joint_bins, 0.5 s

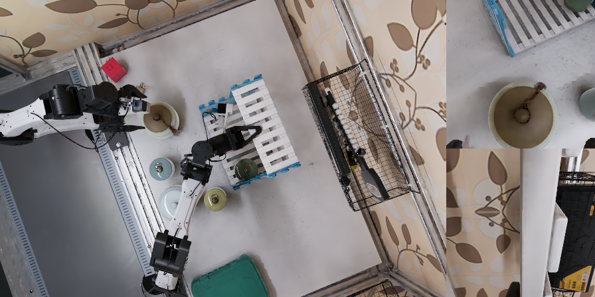R joints 52 123 89 36 53 -93, 459 65 272, 100 -1 3, -3 0 100, 11. L joints -7 32 53 -71 12 13, 152 252 228, 60 -28 -75, -42 -91 0, 90. Camera 326 3 1296, 2 5 -100, 93 -36 0

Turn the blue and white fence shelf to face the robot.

129 128 128 130 128 128 143 128 128 128 128 128 128 255
